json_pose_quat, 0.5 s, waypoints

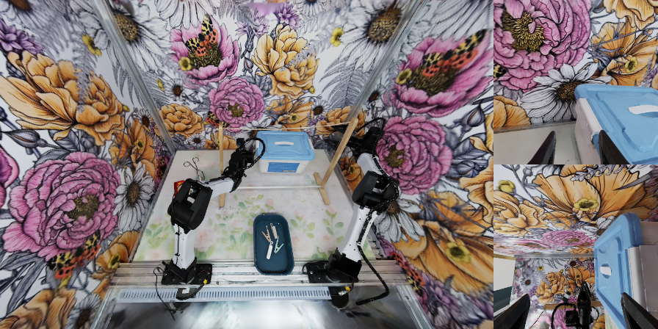R 592 -402 277, 61 79 -1, -1 0 -100, 89. L 541 44 230, 96 -29 0, -28 -94 17, 43. Camera -67 58 795, 65 -1 -76, -1 -100 0
{"right": {"position": [0.592, -0.402, 0.277], "rotation": [0.667, -0.671, 0.231, -0.228], "gripper": 0.089}, "left": {"position": [0.541, 0.044, 0.230], "rotation": [0.163, 0.706, -0.041, 0.688], "gripper": 0.043}}

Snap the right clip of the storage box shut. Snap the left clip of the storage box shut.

{"done": true}
